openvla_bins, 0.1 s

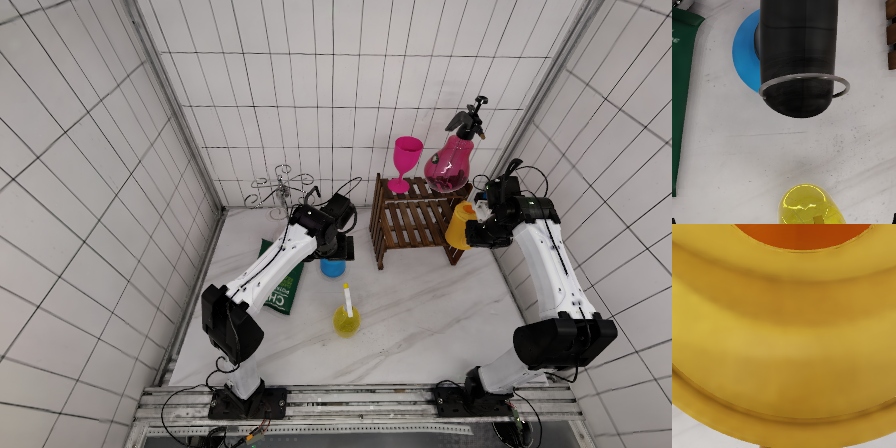R 395 48 782, 6 31 95, 100 4 -8, 24. L -17 89 791, 8 36 93, 100 -5 -7, 92. Camera 894, 2 -65 -76

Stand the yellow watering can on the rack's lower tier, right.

128 129 132 130 127 127 0 128 128 128 128 128 128 255
